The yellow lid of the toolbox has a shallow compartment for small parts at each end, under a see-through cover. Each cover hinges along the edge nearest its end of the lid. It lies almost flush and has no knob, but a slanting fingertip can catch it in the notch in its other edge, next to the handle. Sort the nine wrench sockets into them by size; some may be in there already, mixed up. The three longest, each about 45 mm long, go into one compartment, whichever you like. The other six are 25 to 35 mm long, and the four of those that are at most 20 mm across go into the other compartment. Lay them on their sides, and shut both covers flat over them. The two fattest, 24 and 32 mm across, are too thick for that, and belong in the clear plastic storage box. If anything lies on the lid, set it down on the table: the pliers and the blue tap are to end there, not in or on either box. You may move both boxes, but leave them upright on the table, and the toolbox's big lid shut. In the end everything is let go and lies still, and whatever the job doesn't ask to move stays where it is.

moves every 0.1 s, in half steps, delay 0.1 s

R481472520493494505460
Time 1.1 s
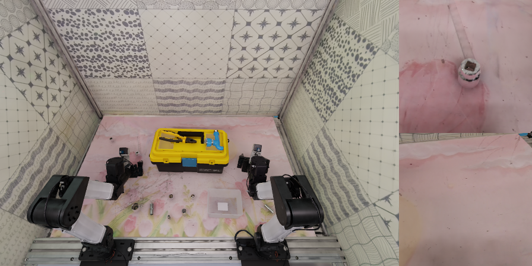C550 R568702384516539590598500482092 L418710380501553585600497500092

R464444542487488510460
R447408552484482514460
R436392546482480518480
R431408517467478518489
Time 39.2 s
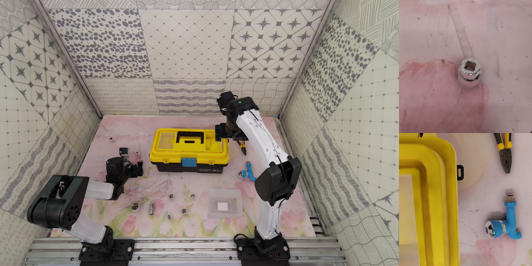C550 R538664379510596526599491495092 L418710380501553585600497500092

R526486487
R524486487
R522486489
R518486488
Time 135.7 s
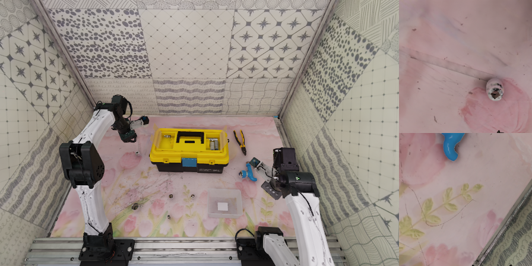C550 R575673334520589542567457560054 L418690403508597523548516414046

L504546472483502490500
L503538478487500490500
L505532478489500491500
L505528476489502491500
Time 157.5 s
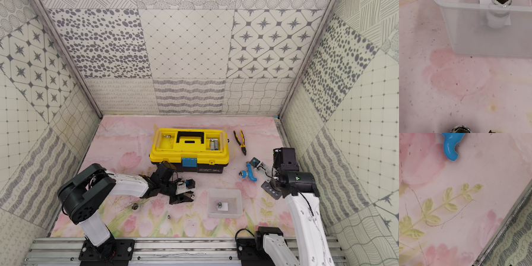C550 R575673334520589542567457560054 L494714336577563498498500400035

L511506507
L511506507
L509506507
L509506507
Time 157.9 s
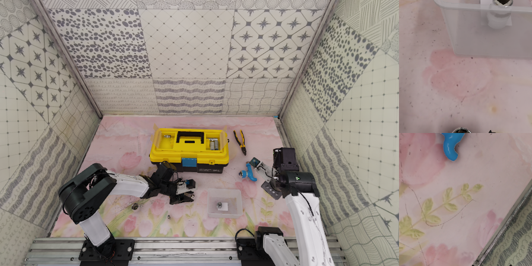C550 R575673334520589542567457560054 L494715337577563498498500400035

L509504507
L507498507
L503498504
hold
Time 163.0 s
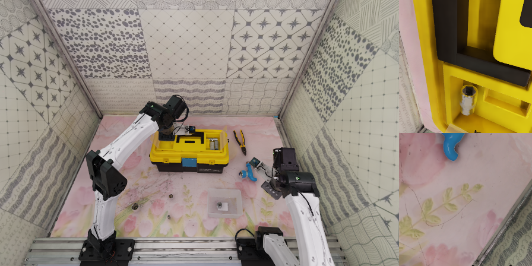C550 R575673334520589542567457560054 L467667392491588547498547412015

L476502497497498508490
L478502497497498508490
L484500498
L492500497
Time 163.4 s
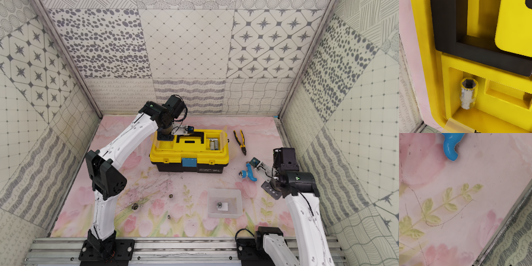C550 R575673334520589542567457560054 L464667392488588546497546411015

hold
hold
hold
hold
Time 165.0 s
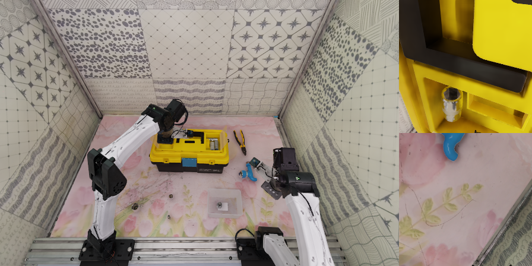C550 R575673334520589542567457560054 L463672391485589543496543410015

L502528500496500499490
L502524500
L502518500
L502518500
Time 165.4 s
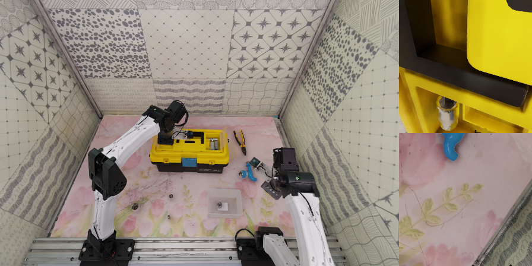C550 R575673334520589542567457560054 L463674391484589543496543410015

L502514500
L502514498
L502514498
L502516498
L502514498
L502510498
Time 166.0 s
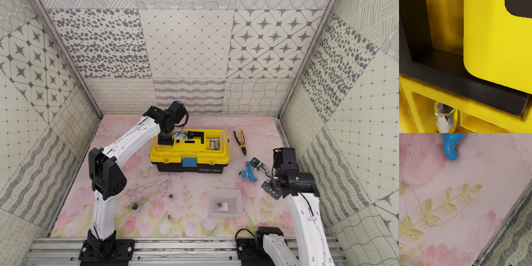C550 R575673334520589542567457560054 L463676391484589542496542409015

L502504500
hold
hold
hold
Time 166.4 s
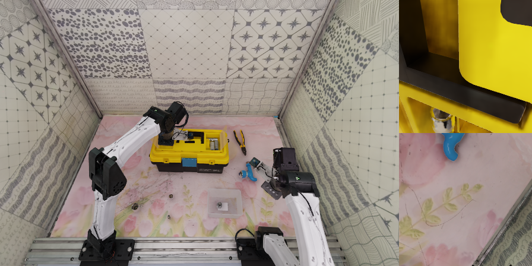C550 R575673334520589542567457560054 L464676391485590542496542409015

L500502500498500502514
L500502500498500502509
L500500500498500502507
L498494500
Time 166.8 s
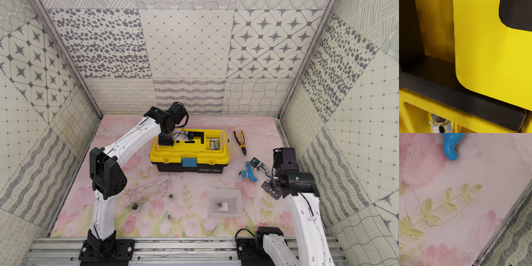C550 R575673334520589542567457560054 L464677391484590541496541409025

L500492498
L500492498
L500466498
L500440500
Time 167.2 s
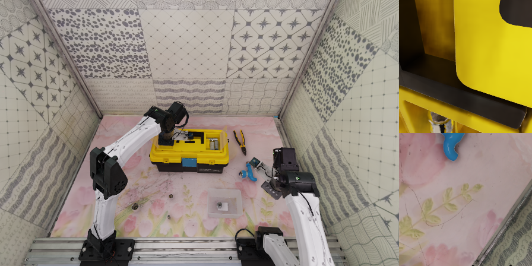C550 R575673334520589542567457560054 L463676391484590541496541409024

L499426480500502486500
L488432450495504473500
L482454423491506463519
L483448415496508453519
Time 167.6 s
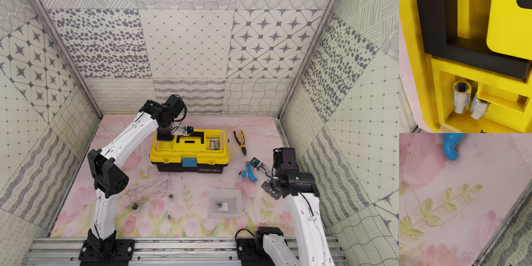C550 R575673334520589542567457560054 L463668390491591540498540408028

L494446421505510444511
L509454431510512439500
L518470438512514439500
L523480444512516439500
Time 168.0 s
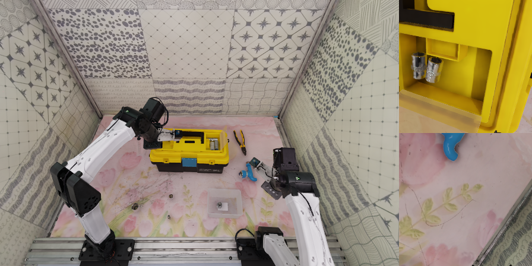C550 R575673334520589542567457560054 L458664375512592537505537407042

L527484447514518437500
L529482445516520438500
L529492445516520438500
L531502447516522438500
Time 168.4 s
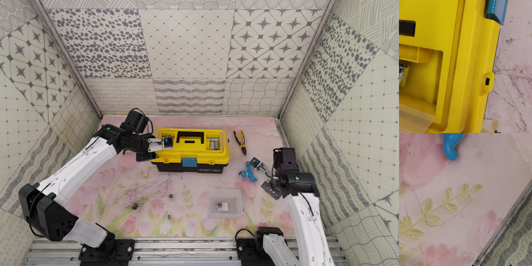C550 R575673334520589542567457560054 L458667364537586536510535407042

L530522455510520441500
L531536462505518446500
L530532470504516452500
L526534471504514456500
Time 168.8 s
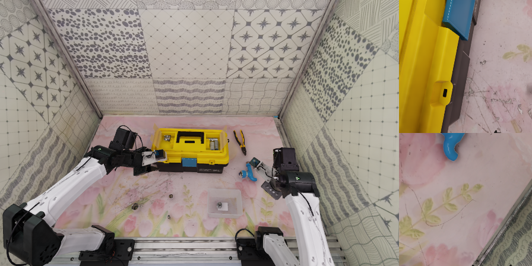C550 R575673334520589542567457560054 L458676355557576531513529405042

L522534471501510458500
L518540468497508457500
L517520476500506466500
L513520473500506468500
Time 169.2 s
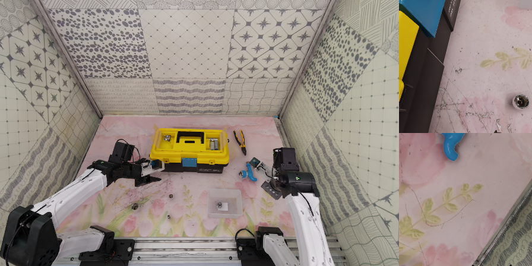C550 R575673334520589542567457560054 L459688349569568525515520403042

L512522469498506467500
L507538461492504469500
L508528467493504473500
L510518471497504475500
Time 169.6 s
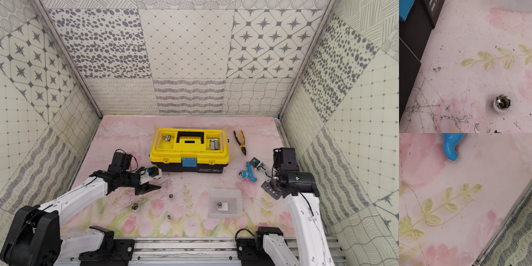C550 R575673334520589542567457560054 L459696344576562520516512402042

L509512475499504476500
L506516472497504479500
L505514474494504481500
L505508478496504483500
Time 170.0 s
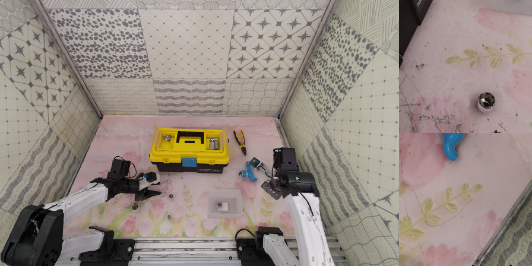C550 R575673334520589542567457560054 L459701340580557518517507402042

L506504483498502486500
L506502483500502488500
L505504480498502488500
L505506480498502488500
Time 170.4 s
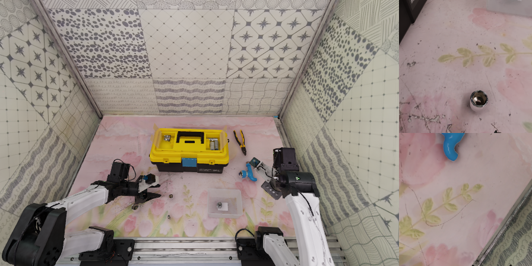C550 R575673334520589542567457560054 L458703338582555517517504402042

L503506478498502488500
L505506480498504488500
L504500484499504490500
L505498489499504490500
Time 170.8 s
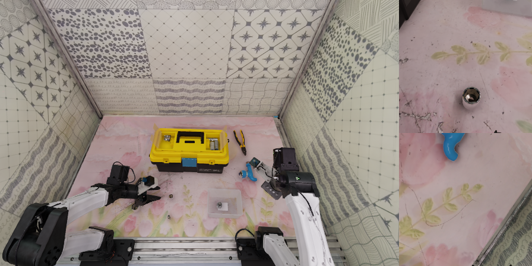C550 R575673334520589542567457560054 L458704336583553515518501402042

L505494489501502492500
L505496489501502492500
L503496488501502494500
L503496490503502494500
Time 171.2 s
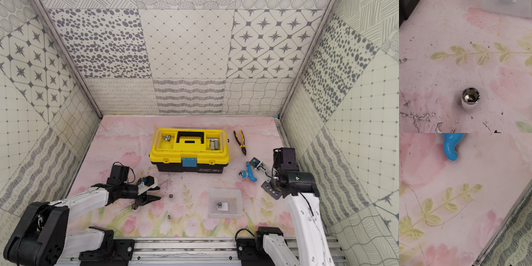C550 R575673334520589542567457560054 L458705336584552515518500402042

L503494492503502494500
L502492496503502494500
L502494498
hold
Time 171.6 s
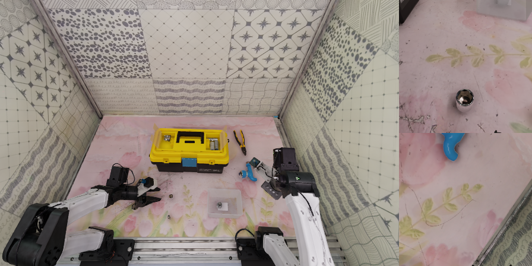C550 R575673334520589542567457560054 L459704335585550514517500401042

hold
hold
hold
L514514504
L530528506
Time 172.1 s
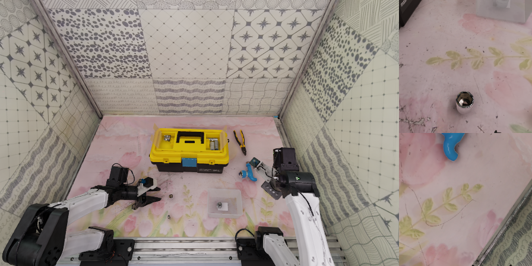C550 R575673334520589542567457560054 L459704335586549515517501401042

L541540507
L541542513
L531528524506494503500
L526518530510492503500
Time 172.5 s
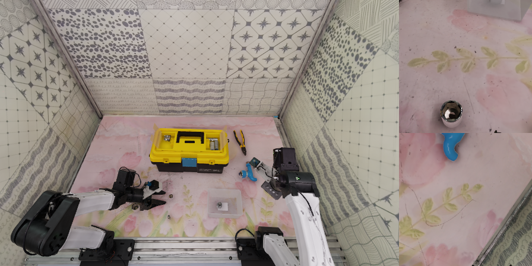C550 R575673334520589542567457560054 L464710333587549511514497401042

L523516525510494503500
L520518521505494505500
L516520516503494504500
L514518514503494504500
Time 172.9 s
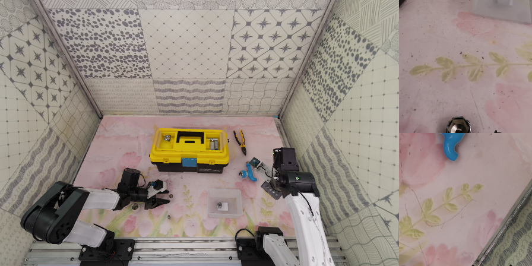C550 R575673334520589542567457560054 L468712336587548512515499401042

L515518512503496504500
L513518512503496504500
L510518513503496504500
L509516511503496504500
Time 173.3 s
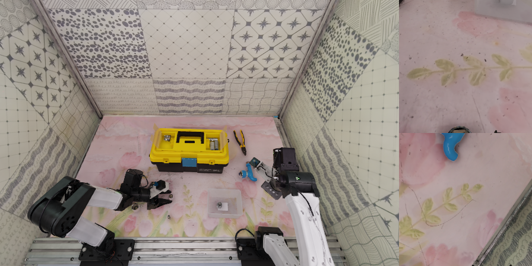C550 R575673334520589542567457560054 L470713336587548513515499401042

L507512511503496504500
L505510509503496504500
L503510506503496504500
L501512506501496506500
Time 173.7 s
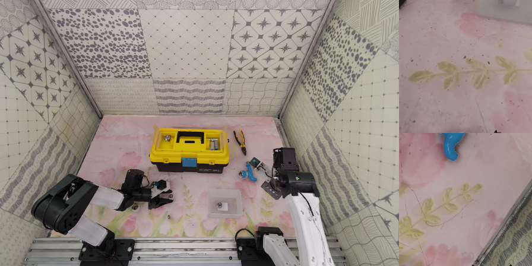C550 R575673334520589542567457560054 L471713337587548514516500401042

L499512504501498506500
L499512504501498506500
L499510504
L501506504
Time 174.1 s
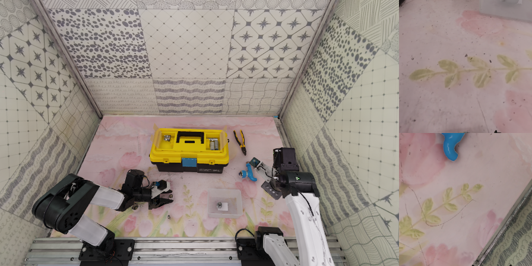C550 R575673334520589542567457560054 L471714337586549514517500401042

L501502504
L501500504
L501498504
L501496504
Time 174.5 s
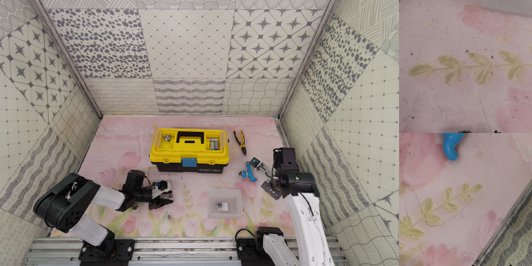C550 R575673334520589542567457560054 L471716337585550515517500402042

L502496502
L502496502
L502496502
L502496502
L502496502
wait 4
L500500500500500500460
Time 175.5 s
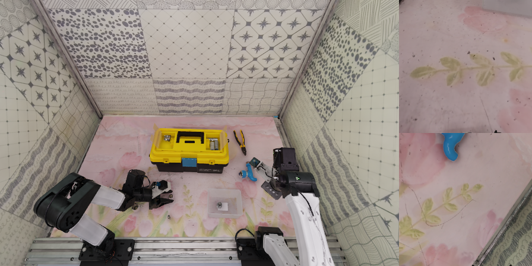C550 R575673334520589542567457560054 L471715337585550515517500401042

L500500500500500500460
L500500500500500500478
L500500500500500500481
L500500500500500500481
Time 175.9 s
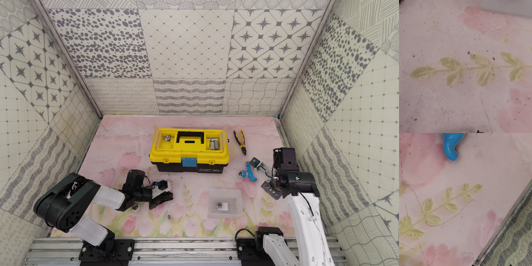C550 R575673334520589542567457560054 L471715337585550515517501401019

L500500500500500500481
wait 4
L496474499
L494448499502500502490
L484434496508496515490
L475442491510494530490
L465462488507490543490
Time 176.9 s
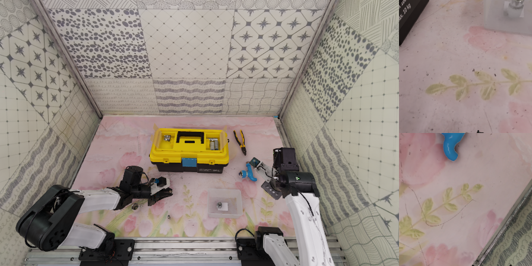C550 R575673334520589542567457560054 L471705339585549519517508402019

L457480488503488553490
L455470504503486559490
L455454520504484561490
L457432537504482561490
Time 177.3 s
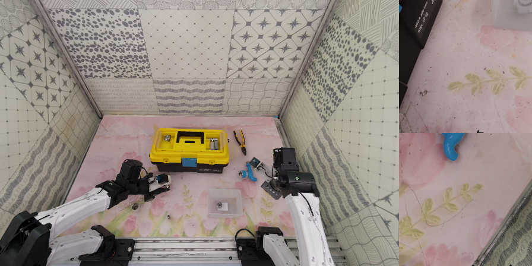C550 R575673334520589542567457560054 L469693340574562527518521404019

L456422543507482559490
L457428551502482563490
L458438557498482564490
L461452566496484566490
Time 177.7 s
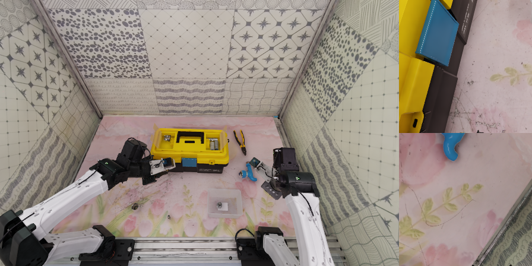C550 R575673334520589542567457560054 L467674351556574538518534408019

L461460570494484566490
L463476568492488565490
L466488564492490563490
L464502542491492551490
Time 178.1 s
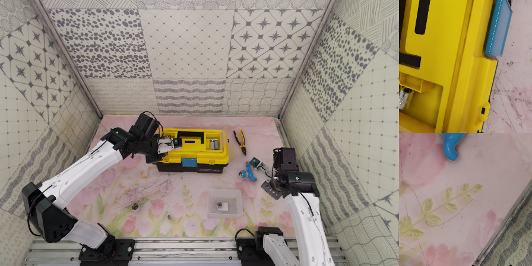C550 R575673334520589542567457560054 L467664366532585542514539409019

L467510540489494551490
L469512540490494549490
L476510545492496543490
L473520535491496541490
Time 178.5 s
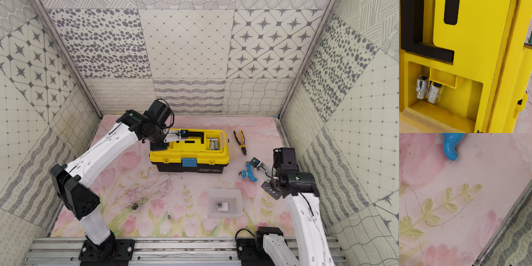C550 R575673334520589542567457560054 L467662376514590541508540409019

L471524523491498539490
L473522521492498533490
L476520515492498529490
L478518511493498525490
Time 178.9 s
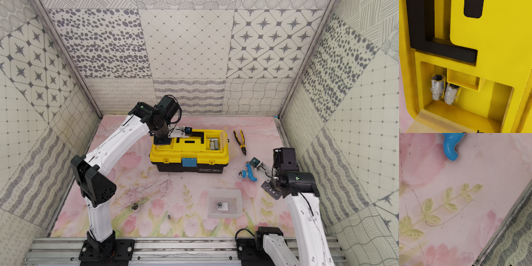C550 R575673334520589542567457560054 L466664382501592539503539408019

L479516505493498521490
L479516503494498519490
L481518506494498519490
L483520510494498519490
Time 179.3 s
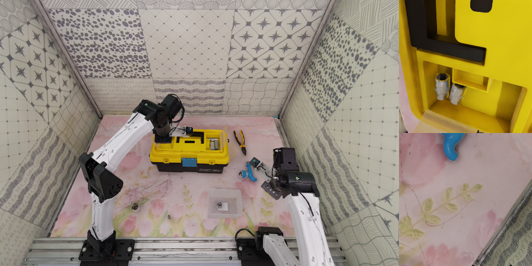C550 R575673334520589542567457560054 L465664384496592538500538408019

L482522512493498521490
L481520504494498519490
L480516497494498515490
L481512494494498513490
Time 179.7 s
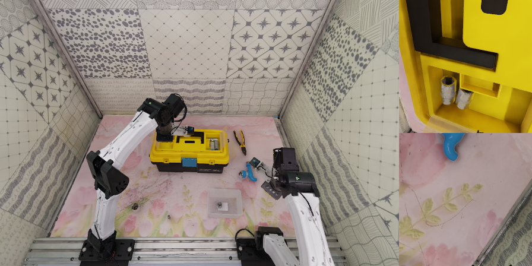C550 R575673334520589542567457560054 L466666387492592538498538407019

L483510494497496512490
L484510496497496510490
L486510496497496510490
L488510497497498508490
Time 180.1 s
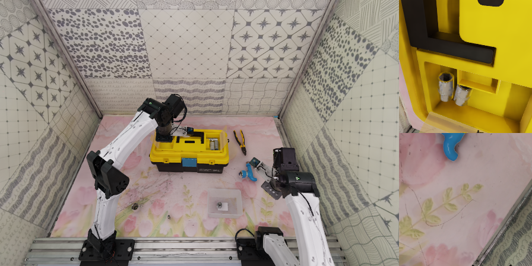C550 R575673334520589542567457560054 L465666386490592537497537407019

L492510497497498506490
L496506499
L498506500
L500506500
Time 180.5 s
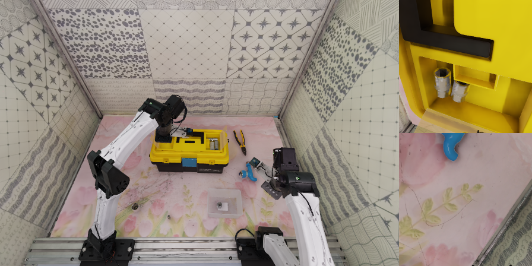C550 R575673334520589542567457560054 L463666386487592537496536407019

hold
hold
hold
L502516498498500502490
L504530499496500501490
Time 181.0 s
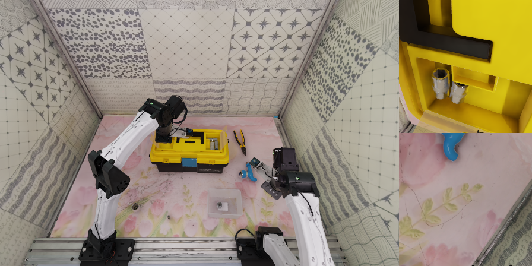C550 R575673334520589542567457560054 L463667386486592536497536407019

L506530499
L508524503498500500490
L511518505
L509520505500500498490
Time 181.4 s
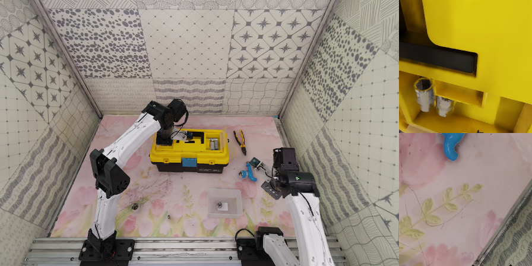C550 R575673334520589542567457560054 L463672385484593533496533406019

L507520505
L509516505500500498490
L509516505
L507516505498500500490
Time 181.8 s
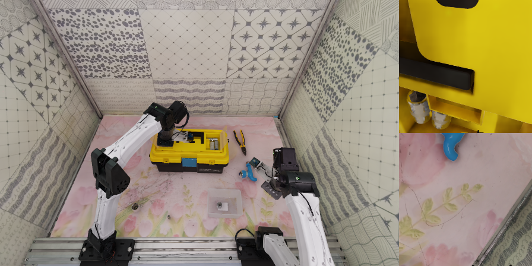C550 R575673334520589542567457560054 L463674385484593532496532405019

L508516503
L508514503
L506506503
L506502503
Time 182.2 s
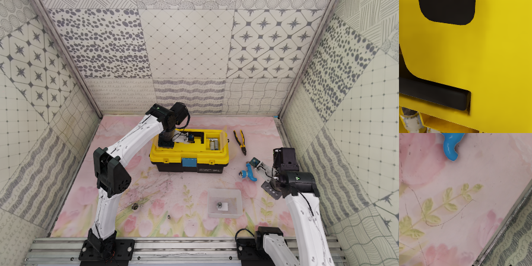C550 R575673334520589542567457560054 L464677386483593531496531405019

L504502501
L504502501
L504502501
L504500501
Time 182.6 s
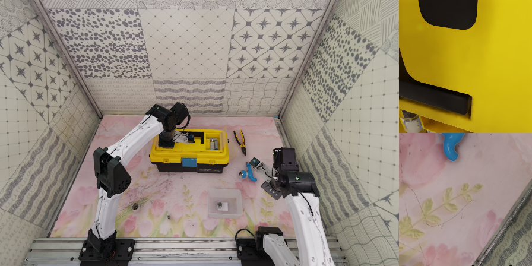C550 R575673334520589542567457560054 L464677386483593531496531405019

L504498501
hold
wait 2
L502498498500502498514
L502498498500502498509
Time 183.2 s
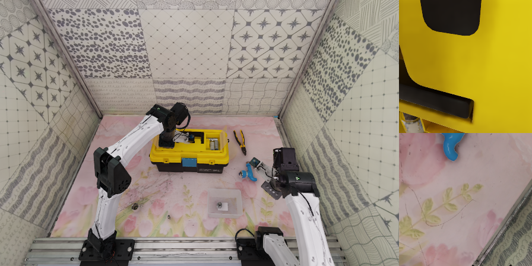C550 R575673334520589542567457560054 L464677386483593532496531405019

L500498498498502500507
L500494498
L498494498
L498492500
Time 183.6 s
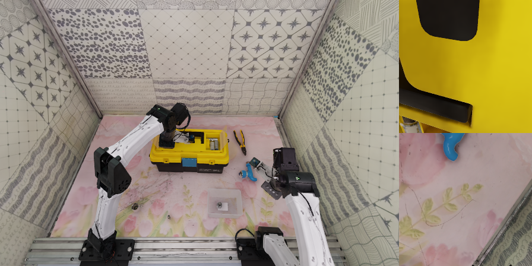C550 R575673334520589542567457560054 L464678386483593531496531405027

L499464496502500498500
L499434494504500497500
L489416460506502483500
L480418423502504472500
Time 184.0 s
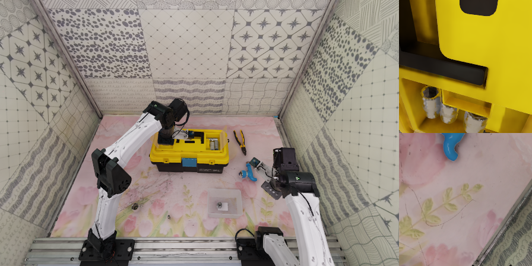C550 R575673334520589542567457560054 L465670386487593535497535406027

L469444397496506467507
L476440404503506460507
L484450417508504457500
L498474453506504469500
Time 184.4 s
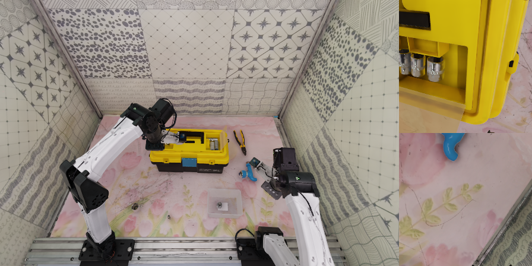C550 R575673334520589542567457560054 L459661370500594533499533406034

L503502460502504468500
L504522456498504466500
L499532441495504463500
L507530444495504459500
